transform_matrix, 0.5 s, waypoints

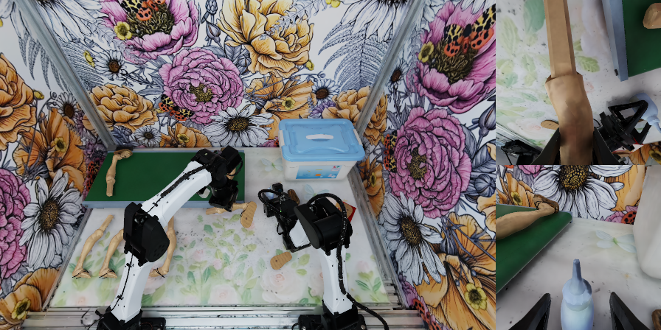R 466 -148 45, 93 30 -20, 31 -95 0, 57. L 352 8 141, -3 -22 -97, 93 -36 6, 29. Camera -104 -49 901, 65 -1 -76, -1 -100 0
right matrix: 0.187 0.311 0.932 0.466 0.065 -0.951 0.304 -0.148 0.980 0.004 -0.198 0.045; gripper: 0.057
left matrix: 0.368 0.929 -0.027 0.352 0.904 -0.365 -0.221 0.008 -0.216 0.057 -0.975 0.141; gripper: 0.029

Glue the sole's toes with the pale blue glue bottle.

right matrix: 0.205 0.319 0.925 0.464 0.073 -0.948 0.311 -0.147 0.976 0.004 -0.218 0.041; gripper: 0.058
left gripper: 0.000
